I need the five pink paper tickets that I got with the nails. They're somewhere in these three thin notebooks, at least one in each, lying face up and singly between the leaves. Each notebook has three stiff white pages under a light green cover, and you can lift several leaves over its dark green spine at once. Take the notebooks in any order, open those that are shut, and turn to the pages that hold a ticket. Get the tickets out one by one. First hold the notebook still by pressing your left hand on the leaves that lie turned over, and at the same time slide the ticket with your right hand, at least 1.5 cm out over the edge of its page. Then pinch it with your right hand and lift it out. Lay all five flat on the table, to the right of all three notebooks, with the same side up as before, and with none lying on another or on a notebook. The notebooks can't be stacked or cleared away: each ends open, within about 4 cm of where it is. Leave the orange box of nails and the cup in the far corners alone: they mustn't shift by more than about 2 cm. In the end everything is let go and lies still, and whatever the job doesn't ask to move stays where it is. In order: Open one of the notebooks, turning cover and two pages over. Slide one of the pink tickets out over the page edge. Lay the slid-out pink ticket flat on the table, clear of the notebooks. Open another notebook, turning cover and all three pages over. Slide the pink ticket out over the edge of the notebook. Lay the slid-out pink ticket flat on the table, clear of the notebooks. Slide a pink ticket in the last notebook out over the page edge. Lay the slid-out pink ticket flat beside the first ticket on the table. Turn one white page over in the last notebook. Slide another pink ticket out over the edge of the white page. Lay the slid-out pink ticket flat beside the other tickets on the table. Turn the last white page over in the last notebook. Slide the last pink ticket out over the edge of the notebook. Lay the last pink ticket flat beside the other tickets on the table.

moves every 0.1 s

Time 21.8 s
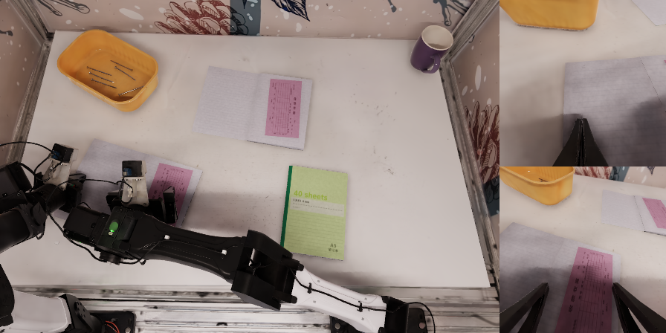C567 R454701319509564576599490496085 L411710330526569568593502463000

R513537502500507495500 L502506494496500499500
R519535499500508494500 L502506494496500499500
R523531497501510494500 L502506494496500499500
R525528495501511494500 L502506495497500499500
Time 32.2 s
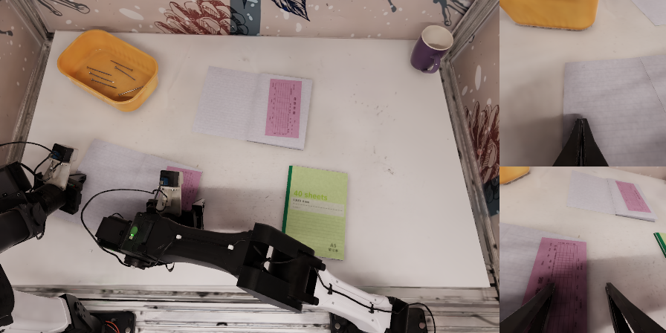C567 R474705314522567571598486483056 L411710330526569568593502463000

R487481501487492536460 L502506495497499499500
R486487499487491535466 L502506495497500499500
R487492495486490534476 L501506495497500499500
R487493494486489534492 L501506495497499499500
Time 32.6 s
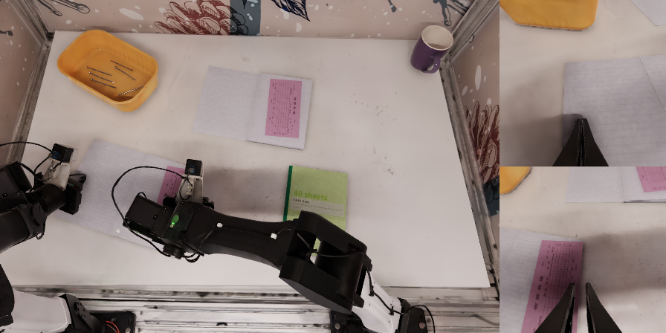C567 R478704315501579562599508488013 L411710330526569568593502463000

R486489495486489534500 L501506495497499499500
R485485495487488535500 L501506495497499499500
R485483495488488535500 L501506495497500499500
R486484493488487535500 L501506495497499499500
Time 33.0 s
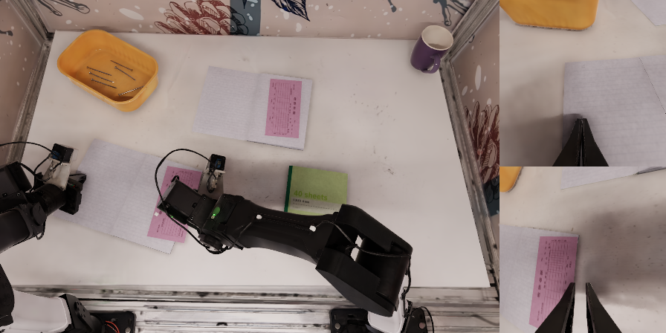C567 R481705314479584550595530490013 L411710330526569568593502463000

R486484493488487535500 L502506495497500499500
R485483492488487535500 L501506495497500499500
R484483492489487536500 L501506495497499499500
R483483492490486536500 L502506495497499499500
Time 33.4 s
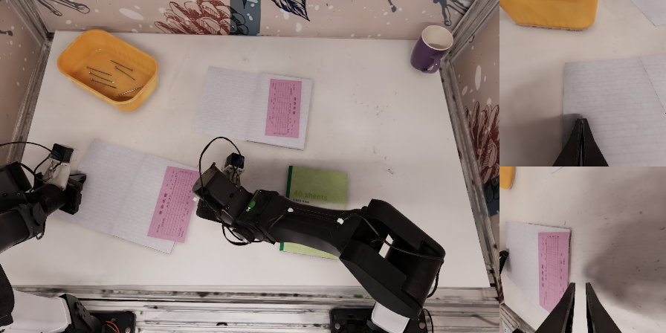C567 R485708313457582537586550488013 L411710330526569568593502463000

R481484492490486536500 L501506495497500500500
R479484493491486536500 L501506495497499500500
R477483493491486537500 L501506495497499499500
R478485492491486537500 L501506495497499499500
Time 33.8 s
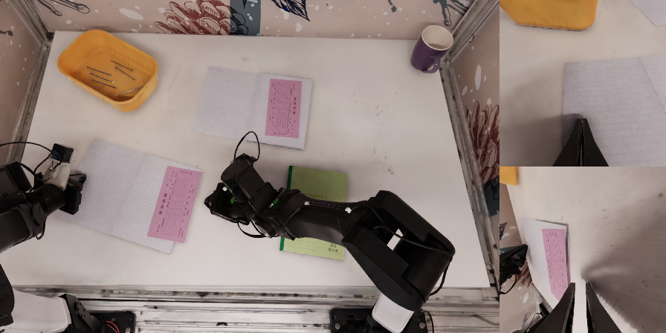C567 R485709314435572525571569486013 L411710330526569568593502463000

R479490492494488529500 L502506495497500500500
R480491491497490521500 L501506495497500499500
R481491491499492514500 L501506495497500500500
R484494491500493511500 L502506495497500500500
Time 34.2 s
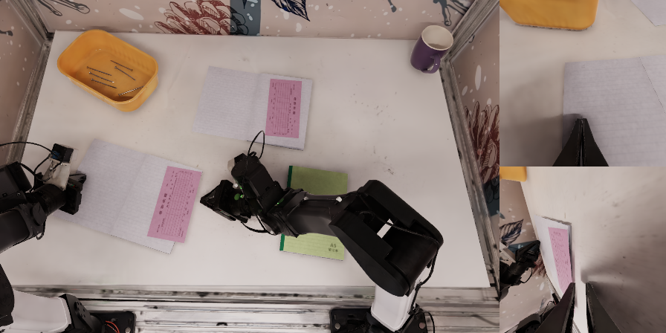C567 R482710314424562520561578485012 L411710330526569568593502463000

R485496491500494509500 L501506495497499499500
R487498491500495507500 L501506495497499499500
R489498491499495506500 L501506495497500500500
R491498490499495505500 L501506495497500500500
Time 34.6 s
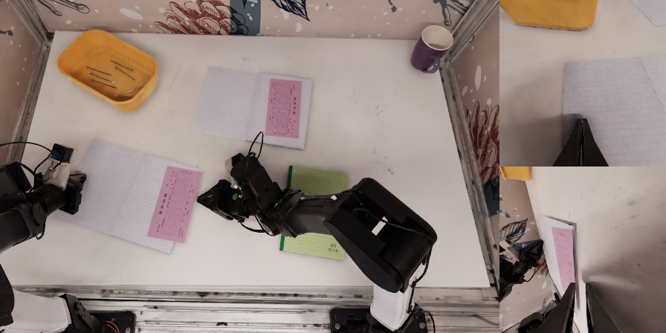C567 R480710315422559520558580487012 L411710330526569568593502463000

R492498490499495504500 L501506495497500500500
R493498490499495504500 L501506495497499499500
R493498490499495504500 L501506495497499499500
R493498490499495504500 L501506495497500500500
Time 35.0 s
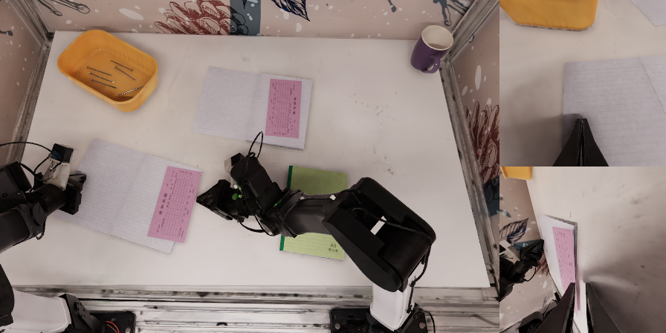C567 R480710315421559519557581487012 L411710330526569568593502463000

R494498490499496503500 L501506495497500500500
R496498492499497503500 L501506495497499500500
R498499495 L501506495497499500500
R500498498 L501506495497499500500
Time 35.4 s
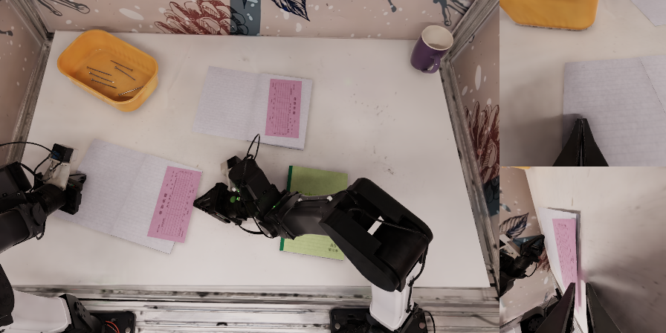C567 R478710312420557516556582488012 L411710330526569568593502463000

L501506495497499500500
L501506495497499500500
L501506495497499500500
L501506495497500500500
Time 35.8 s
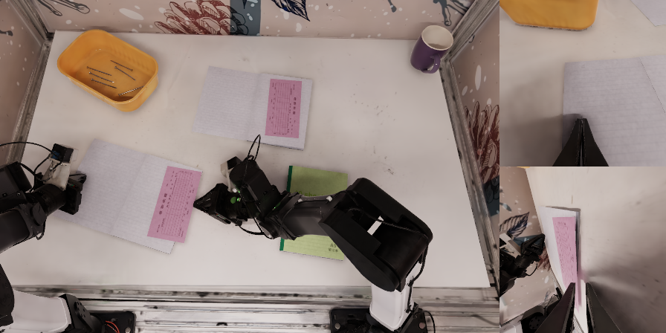C567 R478710312419557515555582488012 L411710330526569568593502463000

R501499502 L501506495497499500500
R500499501 L501506495497499500500
L501506495497499500500
L501506495497500500500
L501506495497499500500
R495503501 L501506495497499500500
R490507500 L501506495497499500500
R487507501 L501506495497499500500
R486507501 L501506495497499500500
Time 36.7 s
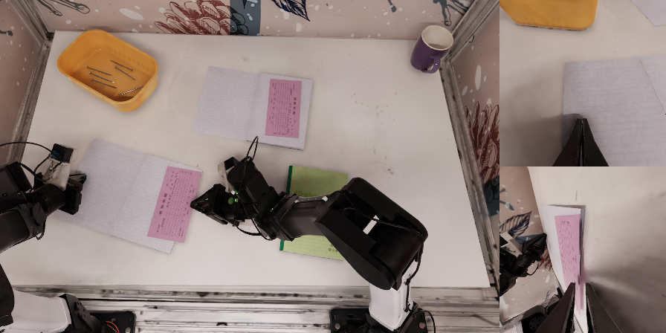C567 R476710312418555515554584489012 L411710330526569568593502463000

R489507501 L501506495497499500500
R491507502499501497500 L501506495497499500500
R492507502499501497500 L501506495497499500500
R492507502499501497500 L501506495497499500500
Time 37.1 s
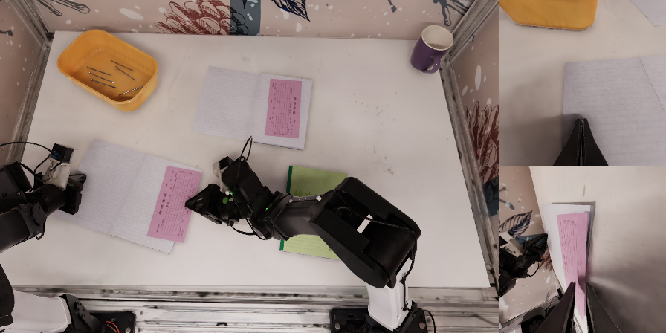C567 R473710312417554515553584490012 L411710330526569568593502463000

R494505502499501497494 L501506495497499500500
R495504501499501497494 L501506495497500500500
R495497501 L501506495497499500500
R494490501 L501506495497499500500
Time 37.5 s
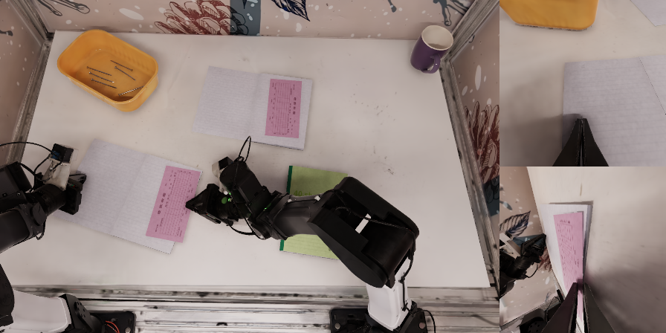C567 R473711312418555515554583489005 L411710330526569568593502463000

R493482501 L501501495497499500500
R493475502 L501496495497499500500
R493466502 L501489495497499500500
R494461502 L501483496497499500500
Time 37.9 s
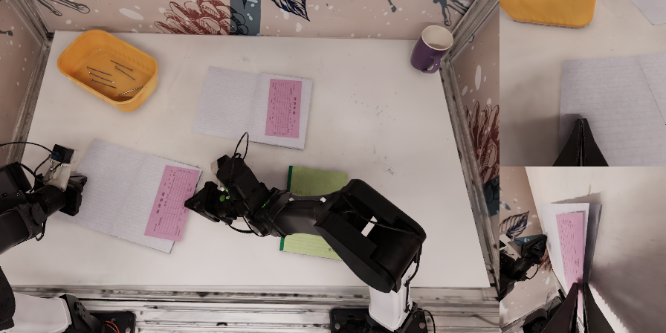C567 R473708312420558515556582487005 L412710329527570566593500463000

R495459502501500501495 L499476499
R497460502 L496469505
R498471501 L493469512506500503500
R498480500 L490470518509500505500
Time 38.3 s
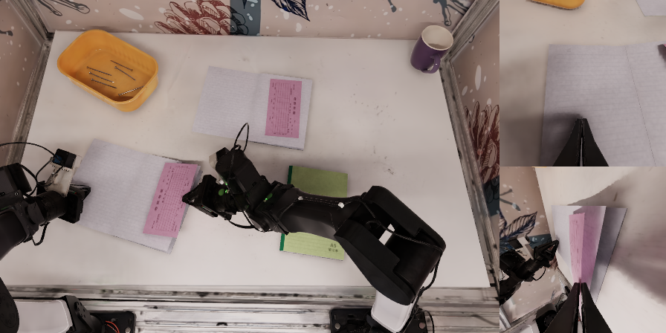C567 R472699312419557515556582487002 L415710322531577556593489464000

R498487501 L487470524513500506500
R497487502 L487470526515500507500
R495485503 L486470527515500507500
R495484504503500502499 L486470527515500507500
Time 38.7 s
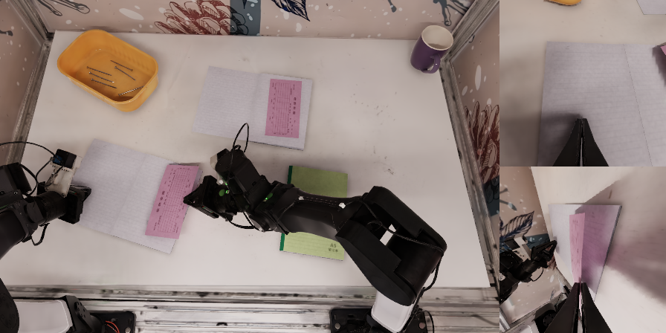C567 R473700312420559514557581486002 L415710322531577555592488464000

R495484504503500502499 L486470527515500507500
R496487502503500502499 L487473525515500507500
R498493501 L491481520512500506500
L494489514508500504500
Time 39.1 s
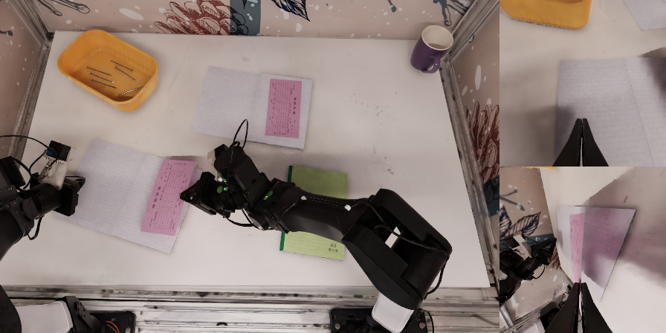C567 R471696312419556515555583488002 L413704326528573562593496463000

R500502500 L496493510505500503500
R500502500 L496496507504500502500
L497498504
L498500502
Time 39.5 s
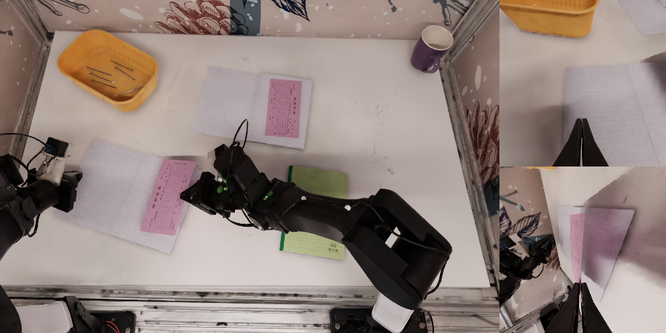C567 R472696313419556516555583488002 L412702329527571565593499463000

hold
L501502498
L501502498
L501503498
L501502498
L501502498
L501502498
L502502498
L501502498
R511496507499505500499 L501493498499493499500
R521490514500511500499 L500484499499485499500
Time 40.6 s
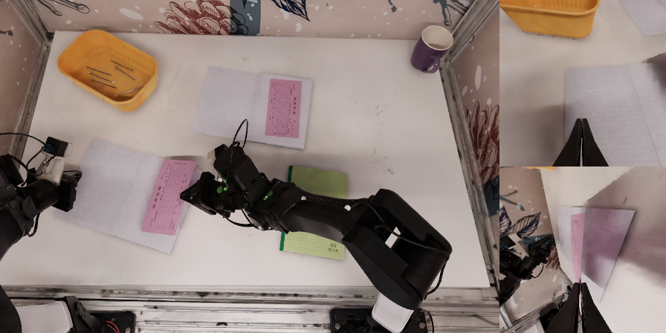C567 R472695313419557517555582488001 L412701329525571566594500465000

R533490521500514500499 L495476499499481499500
R543492526499516500499 L492473498499480499500
R547497529498516500499 L487477496497479498500
R535502520498511500499 L489485497497484498500
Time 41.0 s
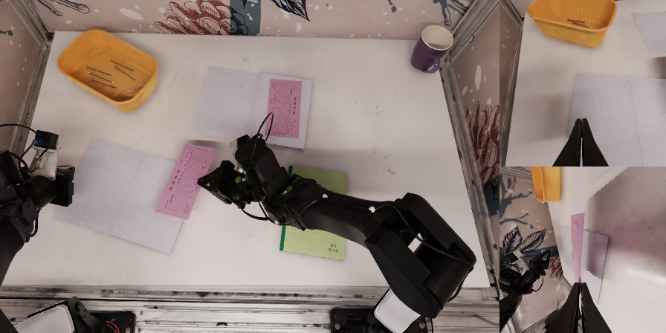C567 R481692320421556527553583483001 L411695329515571569598501478000

R533504517498510500499 L484484500498484499500
R534503518498510501499 L478484501499483499500
R540501522499512501499 L473481502500482499500
R532498518500510502499 L478483502501486500500
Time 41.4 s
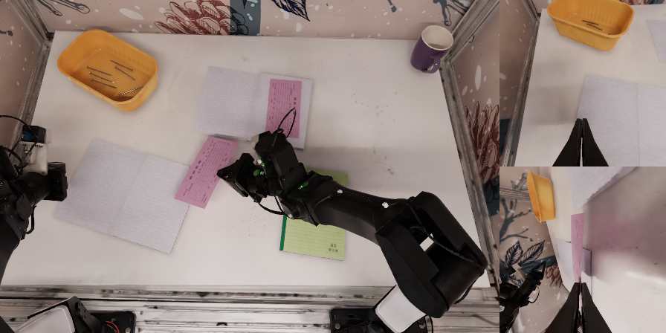C567 R493695327426558535552582475001 L406691329506572569600499492000

R531497518500510502499 L475484501501485500500
R533497519501510502499 L473485501501484500500
R539499521500511502499 L468483502501482500500
R532499517500509502499 L474485502502485501500
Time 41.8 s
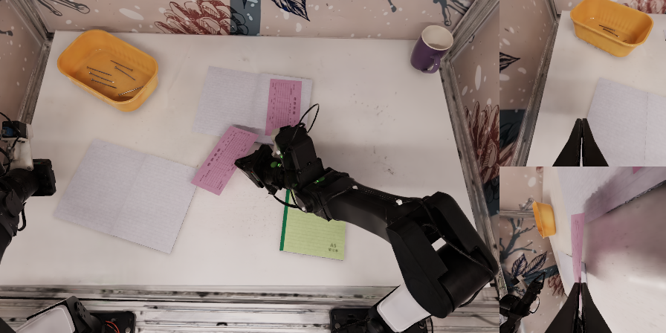C567 R503695333430558543549582470001 L399687330497572569600499505000

R531498516501509502499 L478487501501486501500
R532498517501509502499 L480491500501487500500
R538499521501511502499 L477489501501486500500
R531498517501509502499 L480489502501488500500
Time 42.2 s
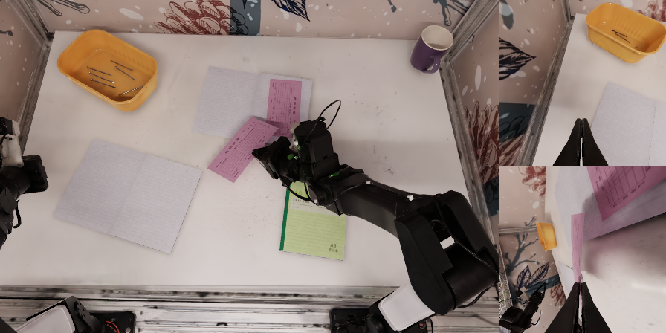C567 R513695340435558550546582465001 L394685330490572569599500514000

R530498515501508502499 L486492501501491500500
R532499516501508502499 L491496500500494500500
R538500519501510502499 L493499499500495500500
R531501515501508502499 L494498500500496500500
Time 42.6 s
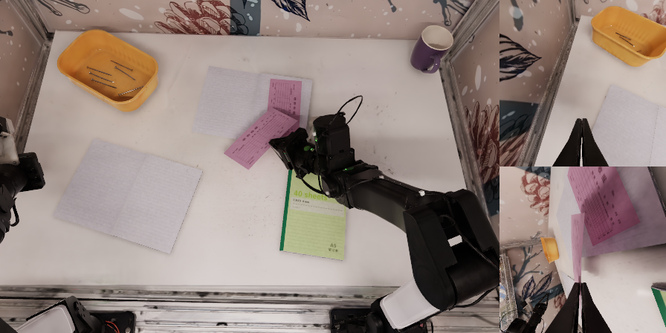C567 R523695346440557557541582461001 L393684330488572569599500517000

R529502514500507502499 L494498500501496500500
R531504515500508501499 L495498501501497500500
R537505519500509501499 L496498501
R530505516500508501499 L497498501
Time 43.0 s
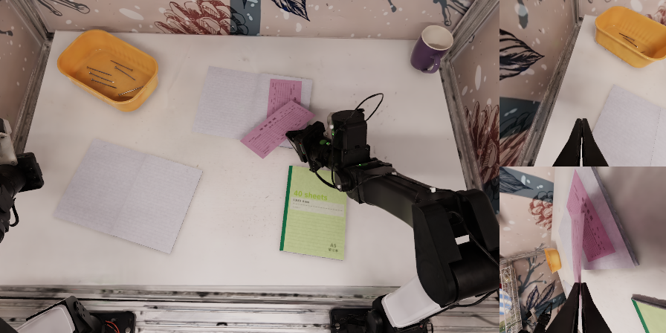C567 R533695351446556563537583458001 L392684330487572568598499520000

R529506517500507501499 L498497502
R530504520500508501499 L499497502
R536502526501510502499 L500498502
R530501521501508502499
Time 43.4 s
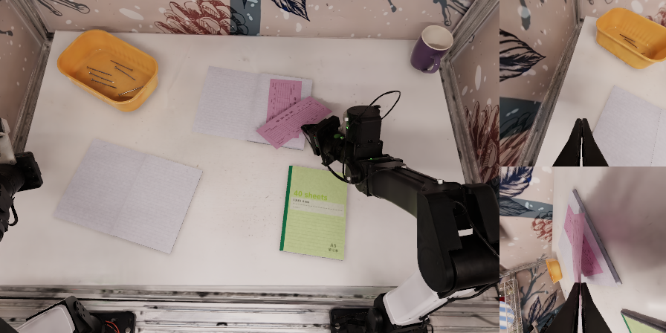C567 R542696357452556567533583455001 L392684330486572568598499521000

R529502520501508502499
R530503521500508502499
R537503526501510502499
R530502520501509502499
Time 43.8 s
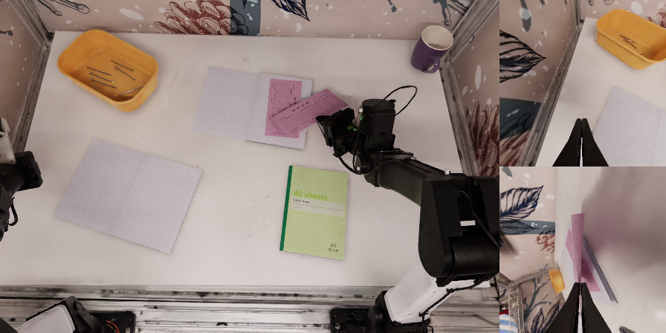C567 R550696362457556571530583453001 L391683330486571569598499521000

R530503519500509502499
R532503520500510502499
R539504526500512502499
R533505519499510502499
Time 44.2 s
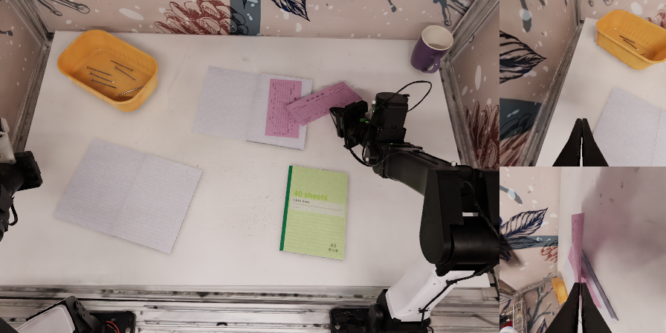C567 R560696369463555575525584452001 L391683330486571569598499521000

R533506518499510502499
R534506519499511502499
R541507524499513502499
R535507518498511502499
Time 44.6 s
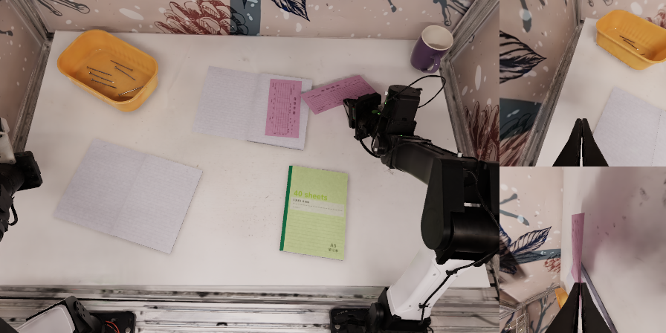C567 R570696376470554579520584450001 L391683330486571569598499521000

R535508517498511502499
R535509517498511502499
R541511521498513502499
R535512514497511502499
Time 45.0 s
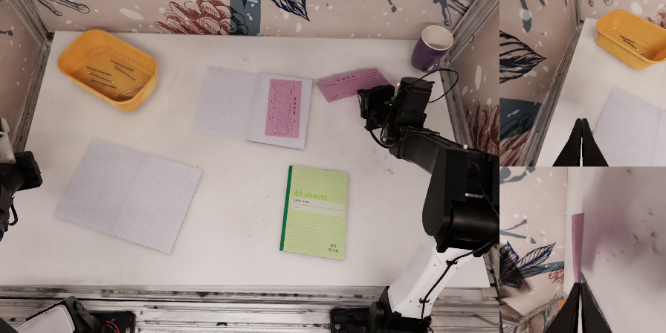C567 R579696382478552582516585450001 L391683330486571569598499521000

R536512514497511502499
R537511516497512503499
R543511521497514503499
R535512514497512503499
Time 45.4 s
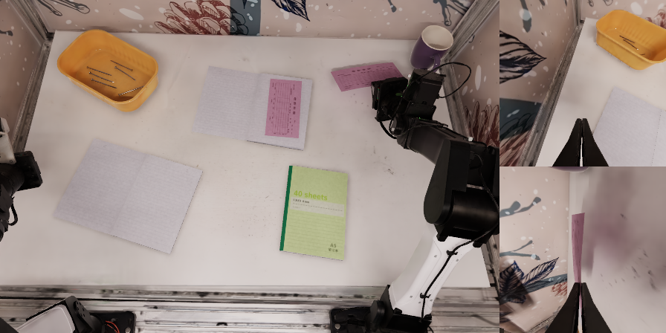C567 R589696389486552584511586450001 L391683330486571569598499521000

R534515511496512502499
R531518510496513503499
R532519512496513503499
R526517507497511503499
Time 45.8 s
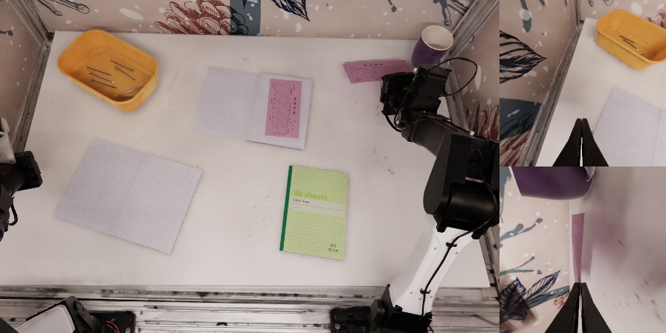C567 R596698393493552585506585448001 L391683330486571569598499521000

R520521502497510502499
R514523499497509502499
R512525500498509502499
R510522500499508502499
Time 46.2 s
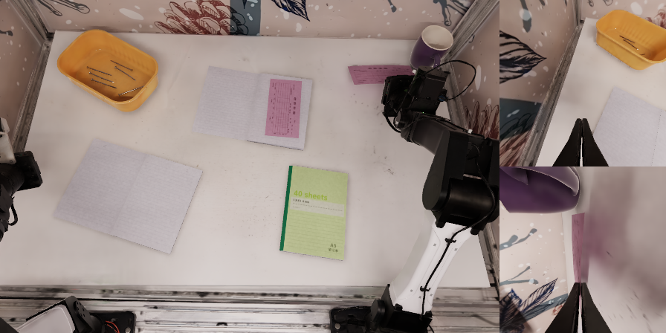C567 R599702394499554584502584446001 L391683330486571569598499521000

R509519500499506502499
R508517499500505502499
R506518498500503502499
R505518498499503502499
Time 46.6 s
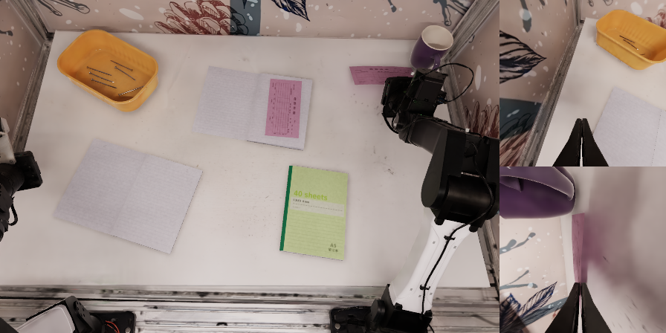C567 R600703394500553585501585447001 L391683330486571569598499521000

R505517497499503502499
R505516496498503502499
R505514494498503502515
R506514492498503502515
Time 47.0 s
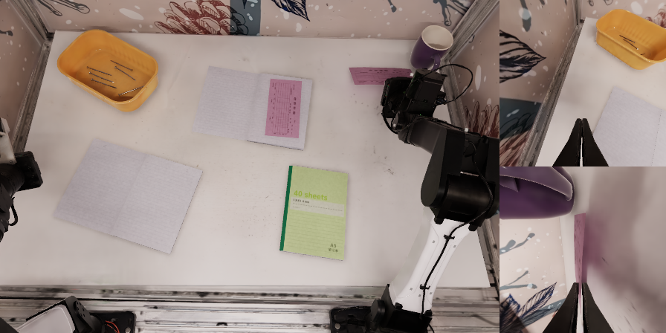C567 R600704395501553585500585447009 L391683330486571569598499521000

R506514492498502502512
R506514492498502502500
R505512494499502502500
R504512494
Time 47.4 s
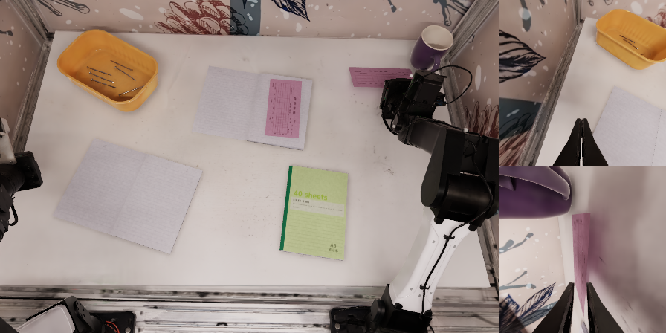C567 R600705394501553585500585447016 L391683330486571569598499521000

R504512494
R504512494498502502500
R504510495
R504507497
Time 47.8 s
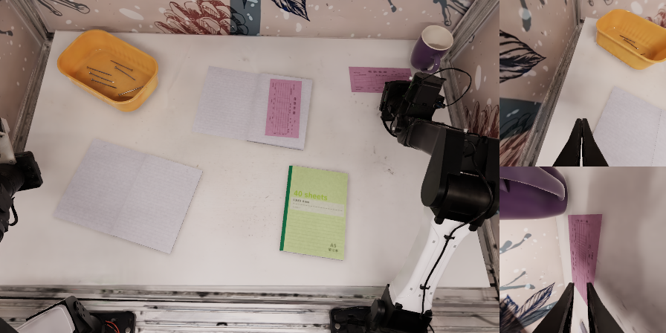C567 R600706393501554584499584446016 L391683330486571569598499521000

R503507498
R502506499
R500504499
hold
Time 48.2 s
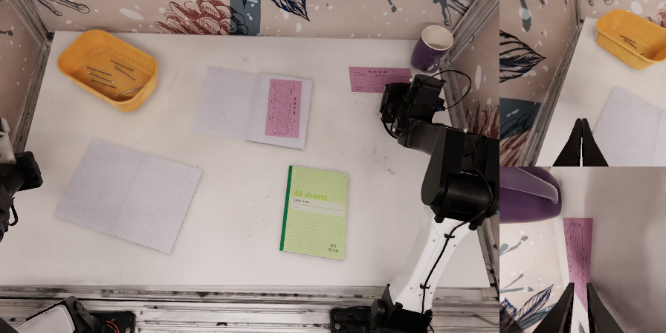C567 R601708393501555584498584445016 L391683330486571569598499521000

hold
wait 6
R500499495
R500499490
R500489487
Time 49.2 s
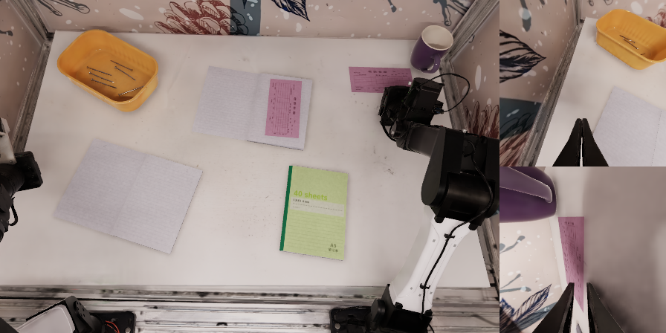C567 R601709391501555584498584445016 L391683330486571569598499521000

R500474487
R495461486500495499500
R491448489500489499500
R479452486501486498530
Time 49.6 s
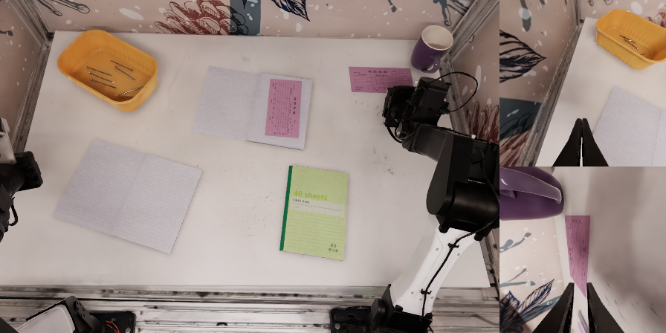C567 R600702387499556583499583444023 L391683330486571569598499521000

R468465480500485498530
R459480475499485498516
R465491478498488499500
R461492480499487499500
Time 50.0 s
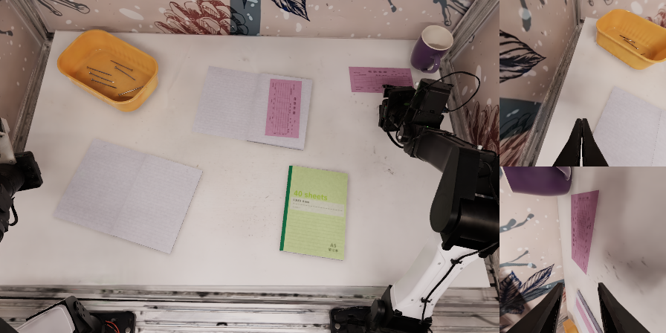C567 R592699380490557581506582443045 L391683330486571569598499521000

R460488480500487498500
R456484476501487498500
R464481483502489498500
R465482483503489498500
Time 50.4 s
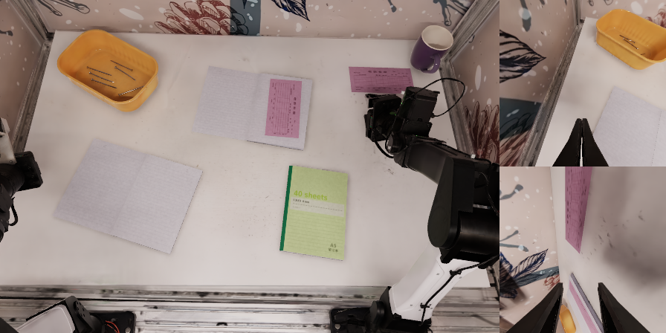C567 R581698374483559579512581442045 L391683330486571569598499521000

R464485481502489498500
R458488475501487498500
R465485483503489499500
R466484483503489499500
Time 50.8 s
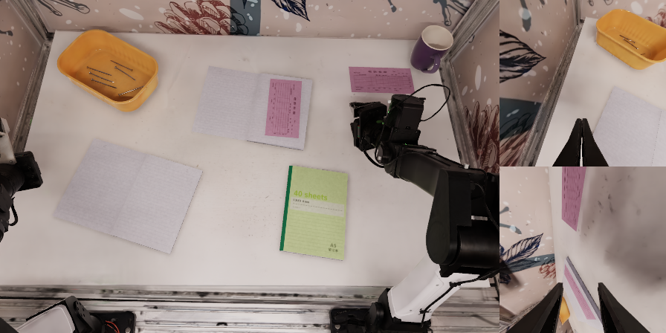C567 R571698367476560576518580443045 L391683330486571569598499521000

R465485481503489499500
R458486476502487498500
R465485482503489498500
R466486482503489499500
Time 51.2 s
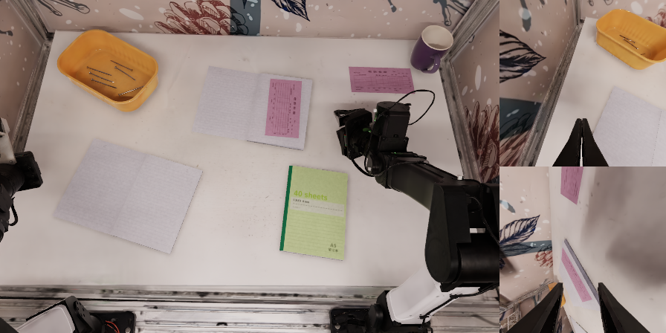C567 R561697361469560574524580445045 L391683330486571569598499521000

R466489479502489499500
R460490474501488499500
R467488481502489499500
R468488481502490499500
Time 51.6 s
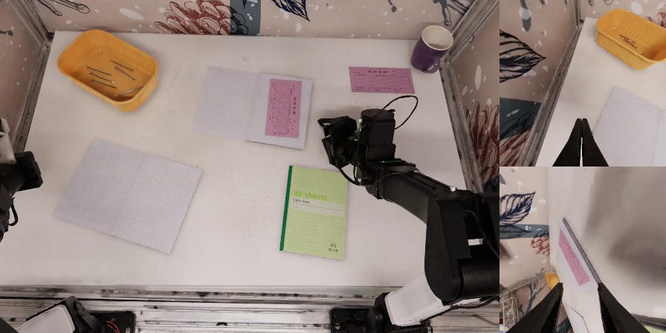C567 R551697355463561570529580447045 L391683330486571569598499521000

R467490478501490499500
R460492472500488498500
R468491478500490499500
R471492479500491498500
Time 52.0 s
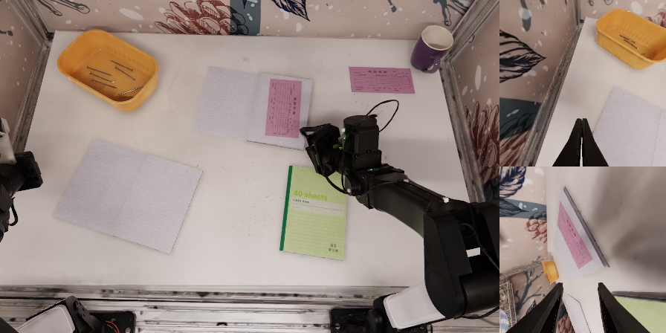C567 R540696348455561565535579450045 L391683330486571569598499521000

R470493478500491498500
R463495472500489498500
R470494477500491499500
R473494478500492499500
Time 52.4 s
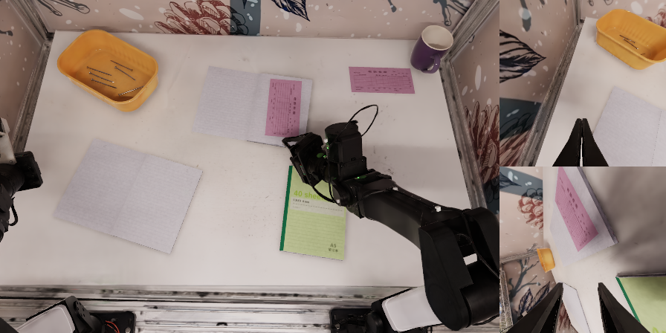C567 R530696342450562560541578453045 L391683330486571569598499521000

R472493478500493499500
R464493472500491499500
R472493477500493499500
R474494479499493499500
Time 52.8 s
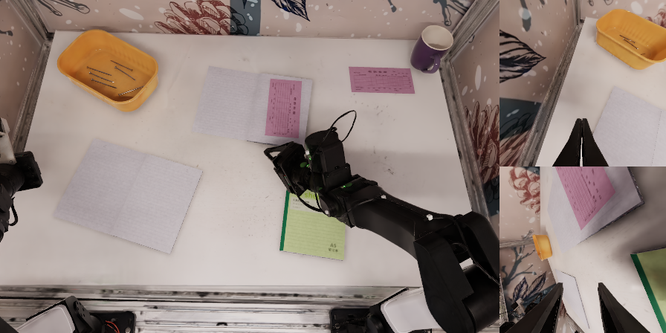C567 R520696335444563555546578457045 L391683330486571569598499521000

R473495478499493499500
R466494474499491499500
R472493479499493499500
R473492481500494499500
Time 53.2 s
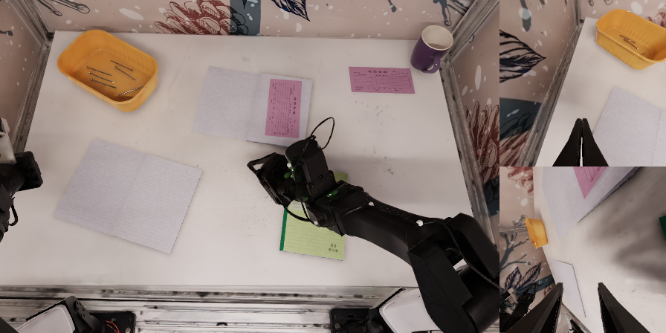C567 R511697327441565548551576460045 L391683330486571569598499521000

R471491481500494499500
R462489478500492500500
R470488484500494501500
R471490486500494500500
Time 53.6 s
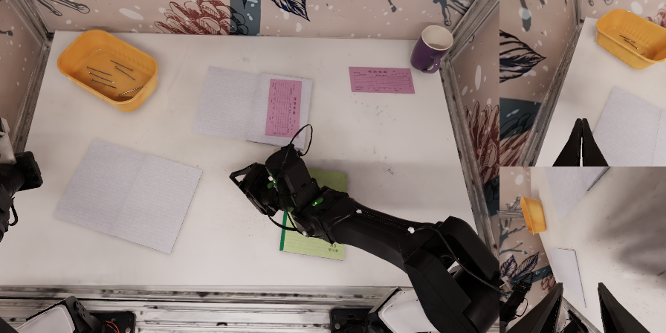C567 R501696320437565542554576465045 L391683330486571569598499521000

R470494484499494499500
R462496478499491499500
R469495482499493499500
R471495483499493499500
